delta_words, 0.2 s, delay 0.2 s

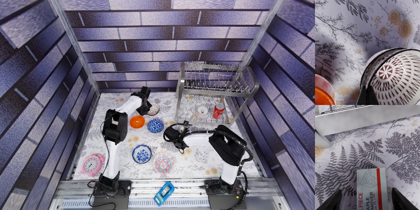R 169 857 439, 28 72 63, 92 0 -40, 71. L -90 808 607, 8 95 31, 74 -27 62, 4. Camera 884, 0 77 64, 100 1 0

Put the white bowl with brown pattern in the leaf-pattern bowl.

R right 7 down 6 away 1 tipnear 1 tipright 1 close 1 L left 1 near 2 tipaway 0 close 4
